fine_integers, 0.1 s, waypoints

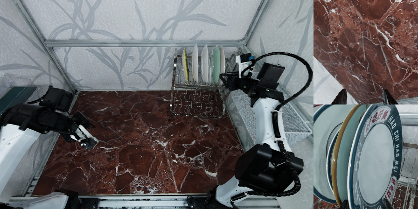R 479 -382 374, 87 41 -28, 39 -91 -11, 40. L 249 228 265, 31 -22 -92, -68 62 -38, 40. Camera -49 -59 799, 64 0 -77, 0 -100 0
47890,-38241,37400,-22531,-3667,-16465,3988,24897,22818,26513,-11836,26453,-4948,4030

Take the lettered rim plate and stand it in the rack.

42858,-37908,39586,-22341,-4000,-16685,4048,24937,22860,26482,-11826,26412,-4780,4022
